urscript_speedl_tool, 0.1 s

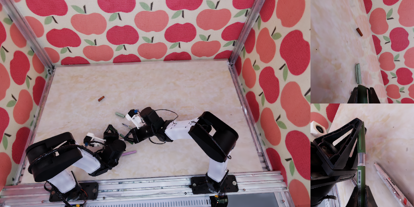R -138 847 346, -84 54 -5, 43 72 55, 10. L -227 848 396, -21 24 95, 25 -92 29, 16. Camera 913, -1 84 54, 100 1 0

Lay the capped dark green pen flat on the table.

speedl(in_tool([0.077, 0.003, 0.012, -0.09, 0.23, 0.03]), a=5) # right
rq_move(255) # right
speedl(in_tool([-0.086, 0.048, -0.016, -0.08, -0.25, -0.08]), a=5) # left
rq_move(255) # left
